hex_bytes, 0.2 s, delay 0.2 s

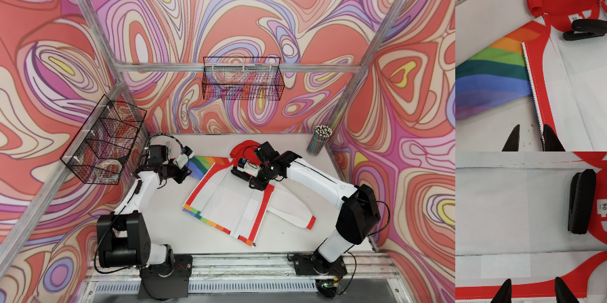R 114 725 422, -35 92 17, 48 2 88, 38. L -178 711 479, 47 72 51, 75 -1 -67, 20. Camera 878, 0 77 64, 100 0 0

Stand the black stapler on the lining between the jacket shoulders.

8007FB7F57FF808804963800800800800800800C9C
